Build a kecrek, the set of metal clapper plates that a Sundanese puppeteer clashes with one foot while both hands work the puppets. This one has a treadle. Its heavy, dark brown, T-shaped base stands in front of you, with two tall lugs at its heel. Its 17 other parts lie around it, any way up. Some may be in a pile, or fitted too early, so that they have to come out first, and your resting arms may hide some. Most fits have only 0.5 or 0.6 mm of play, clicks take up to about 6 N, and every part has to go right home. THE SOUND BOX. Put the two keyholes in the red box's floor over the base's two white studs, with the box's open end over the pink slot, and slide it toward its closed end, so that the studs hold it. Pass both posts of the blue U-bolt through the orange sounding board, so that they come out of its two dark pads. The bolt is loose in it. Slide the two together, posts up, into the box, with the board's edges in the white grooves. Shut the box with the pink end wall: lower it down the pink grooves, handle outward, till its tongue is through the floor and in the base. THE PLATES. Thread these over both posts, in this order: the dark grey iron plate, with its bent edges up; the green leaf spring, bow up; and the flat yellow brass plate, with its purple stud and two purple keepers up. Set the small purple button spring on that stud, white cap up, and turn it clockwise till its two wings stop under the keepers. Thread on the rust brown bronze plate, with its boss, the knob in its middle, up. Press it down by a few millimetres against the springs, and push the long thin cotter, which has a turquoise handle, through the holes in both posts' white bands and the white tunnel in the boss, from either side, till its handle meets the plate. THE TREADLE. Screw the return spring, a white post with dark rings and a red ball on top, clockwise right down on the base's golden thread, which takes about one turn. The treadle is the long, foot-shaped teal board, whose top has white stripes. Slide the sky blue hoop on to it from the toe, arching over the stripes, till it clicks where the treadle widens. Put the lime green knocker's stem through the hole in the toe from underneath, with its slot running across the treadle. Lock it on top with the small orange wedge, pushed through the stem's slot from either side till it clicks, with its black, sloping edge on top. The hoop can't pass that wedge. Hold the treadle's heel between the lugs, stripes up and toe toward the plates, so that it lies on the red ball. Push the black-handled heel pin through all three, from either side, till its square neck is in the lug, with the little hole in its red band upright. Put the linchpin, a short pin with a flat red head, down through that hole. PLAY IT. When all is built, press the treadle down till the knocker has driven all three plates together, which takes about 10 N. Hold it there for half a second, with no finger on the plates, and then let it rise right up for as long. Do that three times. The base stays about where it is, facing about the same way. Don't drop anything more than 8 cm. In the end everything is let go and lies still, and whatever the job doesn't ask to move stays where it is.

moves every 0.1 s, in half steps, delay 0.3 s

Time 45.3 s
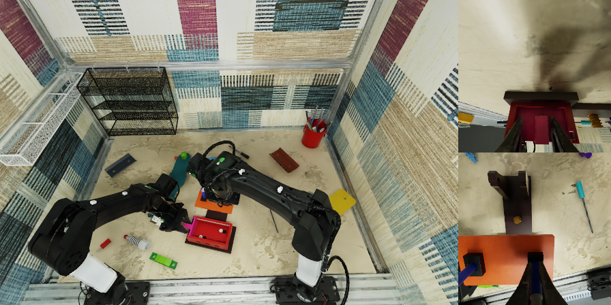C550 R494672342510597522597496477010 L457705330551585490522498597032

L502500507501498498478
L502500507501498498478
L502500504501500498489
hold
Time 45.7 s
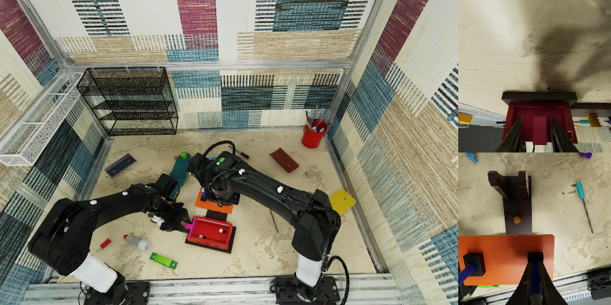C550 R494672342510597522597496477010 L457706330551585491522497597032

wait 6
L504496501502500501500
L507494501
L507490501
L507486501
L506482502
L506478502
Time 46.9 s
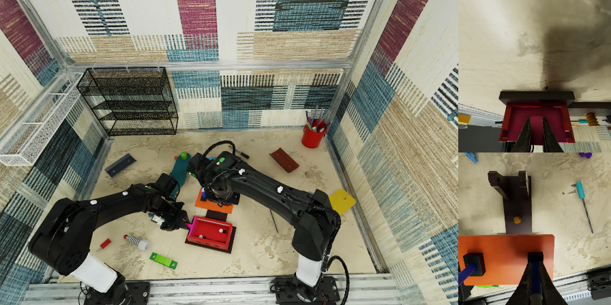C550 R494672342510597522597496477010 L457706331552585492522496598012

L506478502
L506480502
L506480502
L506480502
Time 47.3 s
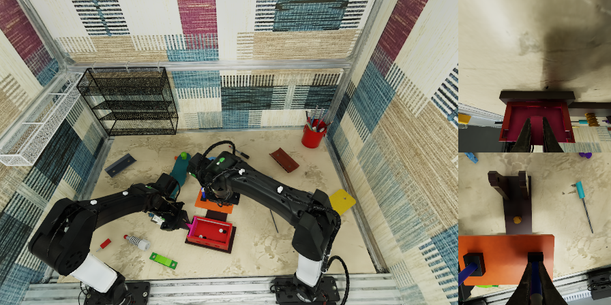C550 R494672342510597522597496477010 L457705331551585492521497598012

L506480502
L506480502
L506482502
L506484502
L506488502
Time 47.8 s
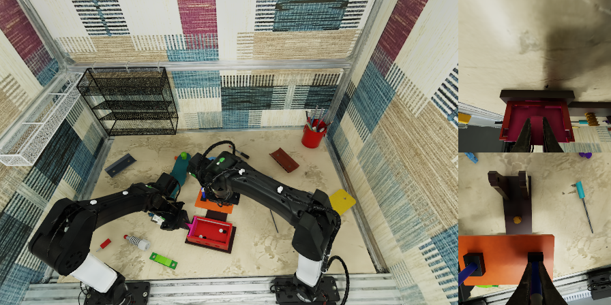C550 R494672342510597522597496477010 L457705331551586491521497598012

L506492502
L506496502
L506496502
L506496502
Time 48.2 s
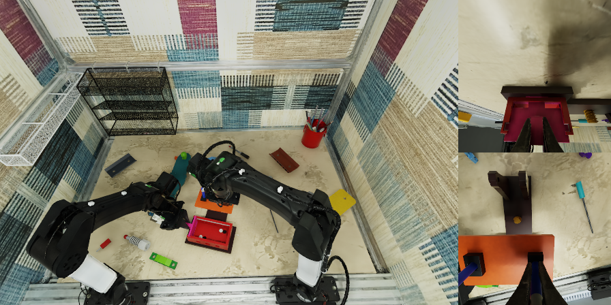C550 R494672342510597522597496477010 L457703331550586492521497598012

L506496502
L506496502
L506496502
L506496502
L506496502
L504496501
L504498501
L503498500
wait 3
L504496501
L506494502501500498500
L506490502
L504488501
L503484503
L502484501
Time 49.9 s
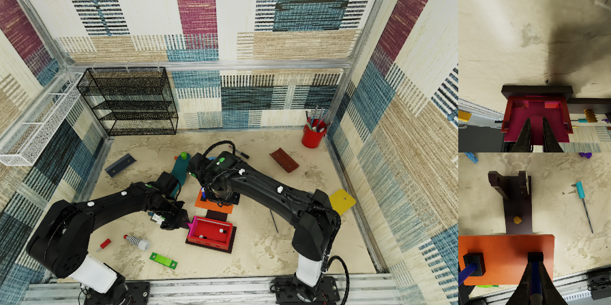C550 R494672342510597522597496477010 L458703331550586492521497598012

L502484501
L502486501
L502486501
L502486501
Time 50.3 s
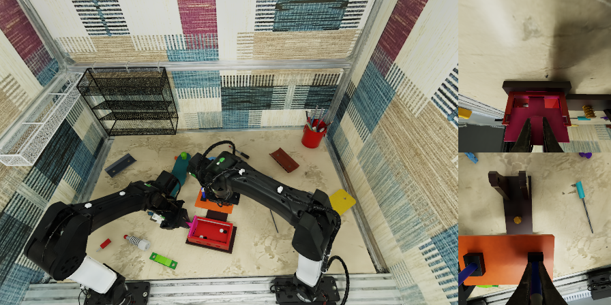C550 R494672342510597522597496477010 L458701331550586492521497598012

L499482502
L497480500
L496474499499500504500
L493468499
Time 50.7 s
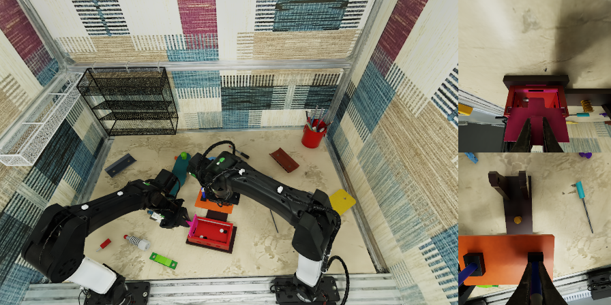C550 R494672342510597522597496477010 L458698331551586493521496598012

L491468498499500507500
L473482495496496515500
L465504492493494518500
L465518492492494519500
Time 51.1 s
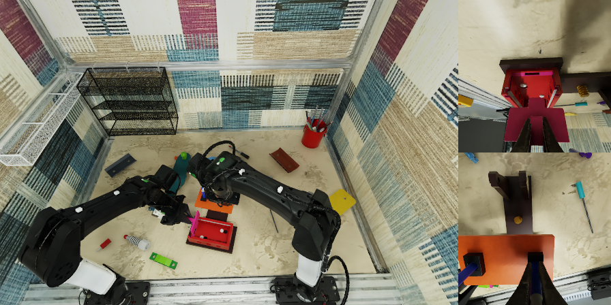C550 R494672342510597522597496477010 L462691331555583494522493597012

L465524495495494519500
L467526499495494519500
L467526502496494517500
L469524503497494519500
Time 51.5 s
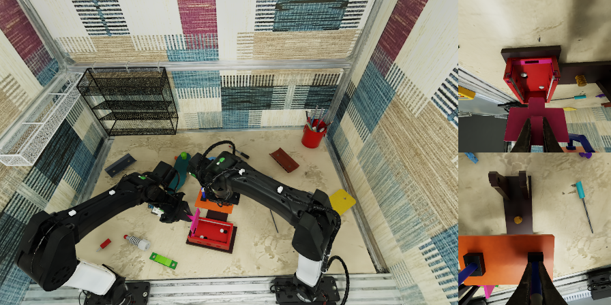C550 R494672342510597522597496477010 L462687331556582493523493597012

L472524503499494517500
L476522504498496514500
L481518505498496512500
L486516504499498507500
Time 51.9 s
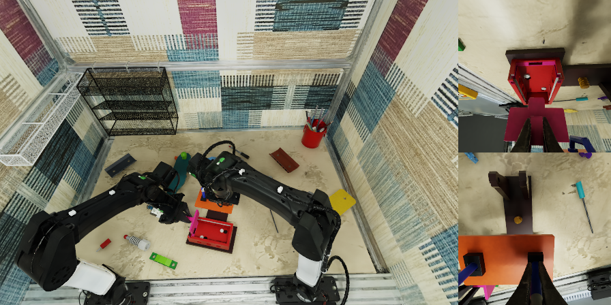C550 R494672342510597522597496477010 L461687330555583491523495597012

L492512501
L496508499
L500506497
L500506497
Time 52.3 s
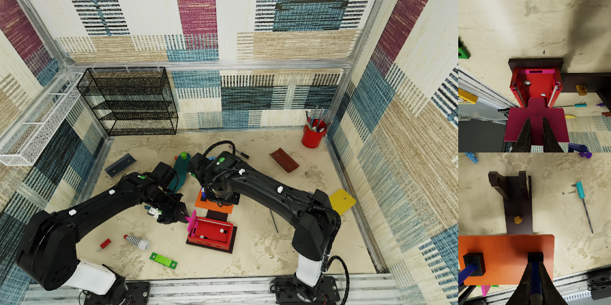C550 R494672342510597522597496477010 L458689331550586493521496598012

L500504497
hold
hold
hold
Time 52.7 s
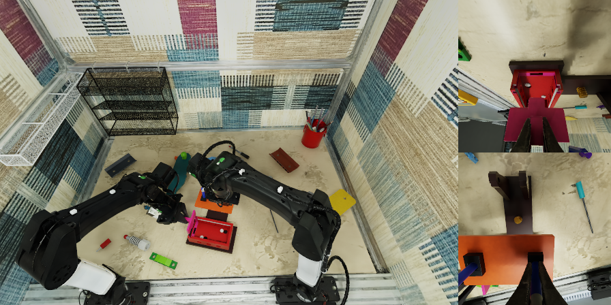C550 R494672342510597522597496477010 L458690330550587492521497598012

L492486525507494501489
L481472551515490504489
L475464568519488505489
L472452578523488506490
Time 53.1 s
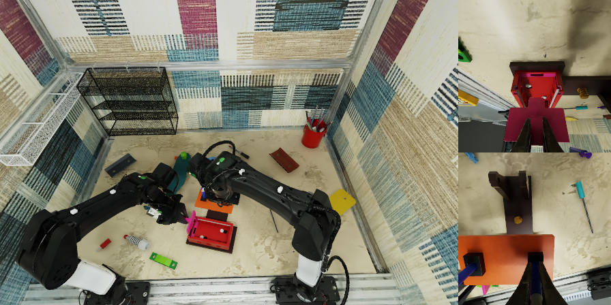C550 R494672342509597522597496477010 L458690330549587492521497598012

L469450578524488509490
L468454570521488509490
L471454572518488507490
L474456575515490504490
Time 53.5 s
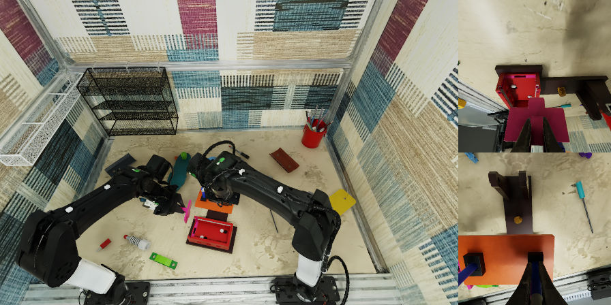C550 R494672342509597522597496477010 L455687339549587501516490598012

L480458574513490503490
L496462577510494498490
L509466580506496492490
L514472574503498490490
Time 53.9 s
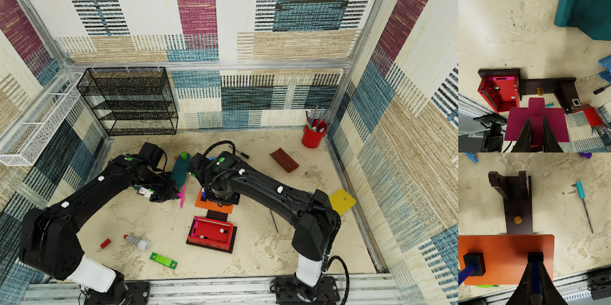C550 R494672342509597522597496477010 L450680350546588512509482598012

L514476577503498487490
L516478578504500485490
L516478571504502485490
L502482572509502492490
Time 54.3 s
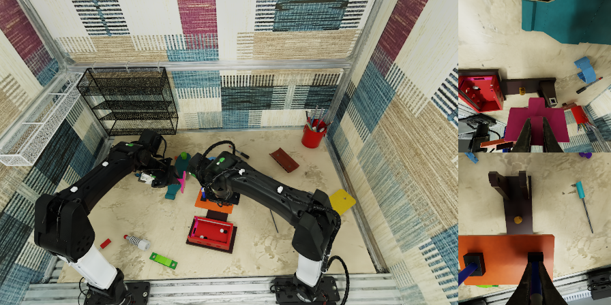C550 R494672342509597522597496477009 L449677364546587517504479598012

L487484572511504499490
L478482570513502503490
R471506504 L485484550510502503490
R441514508 L493488520506504502490
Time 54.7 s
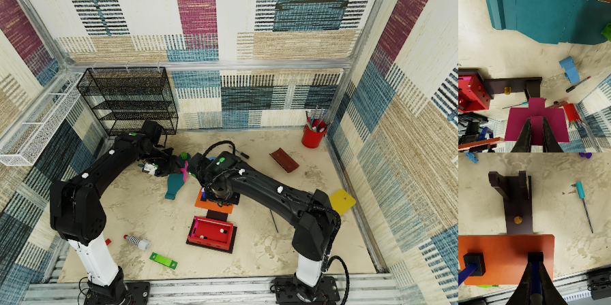C550 R494672342509597522597496477009 L450677375549585518502478598012

R420522512 L501490506
R415544508 L503490505
R421554504495504493491 L504488508
R423552501496504492491 L502488510
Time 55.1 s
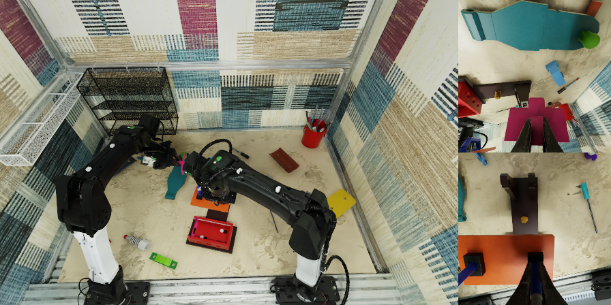C550 R488670343506597524598499478009 L447676383549585521503474597012

R424552497497504495491 L504490508
R427556494498504493491 L502496504
R431560492498504493491
R431566489498504493491
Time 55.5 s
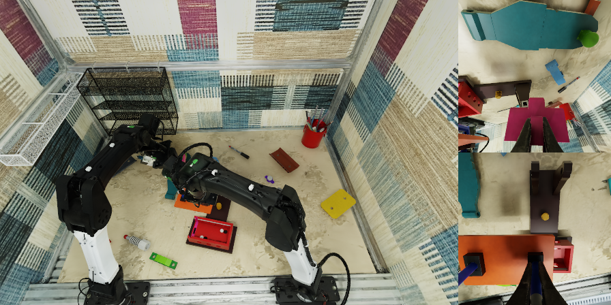C550 R474675344506597523598499479009 L447675383549585521504473596012

R433570486499506492491
R436572483499506492491
R461558488499506492491
R466562485499504492491
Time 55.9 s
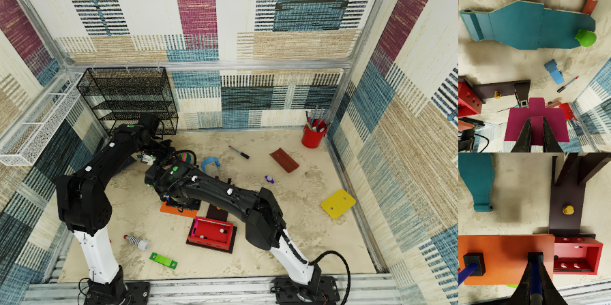C550 R461681342505597523598500480009 L447675384549585522504473596012

R469564484501506490491
R459566484501504493491
R463570482501504490491
R485558487501504490491
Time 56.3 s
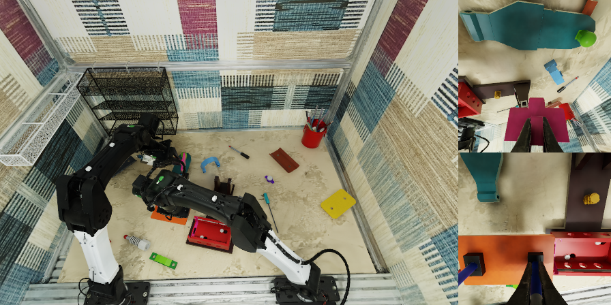C550 R452688339505597522598499479009 L447675384549585522504473596012

R505550488501504490491
R517544488502504491491
R519540490501504493491
R514512496
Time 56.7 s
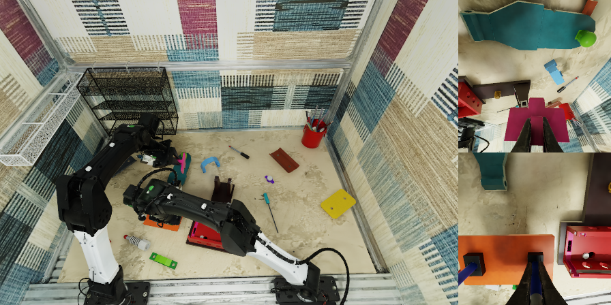C550 R445694336505597522598500480009 L447675384549585522504473596012

R509490502506504505491
R512482505506504505491
R517488504505502504491
R522498505
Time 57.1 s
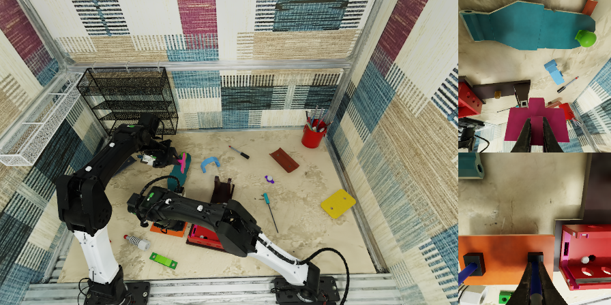C550 R449701333511597520597493479009 L447675384549585522504473596012

R525502505
R515500507
R509500511
R507500511
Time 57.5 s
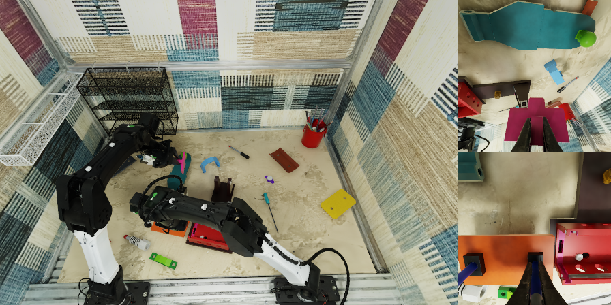C550 R451699332510597521598495478009 L447675384549585522504473596012

R509500511
R511500509
R511500509
R509498508
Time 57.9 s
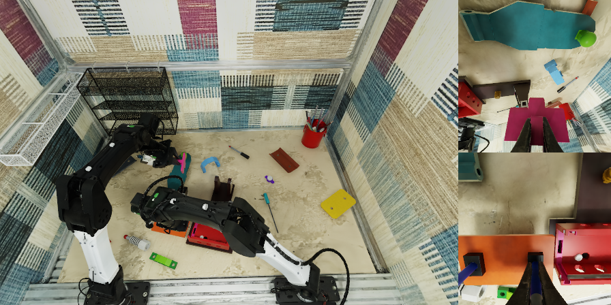C550 R451700332509597521598496478009 L447675384549585522504473596012

R506498505
R503498505
hold
hold
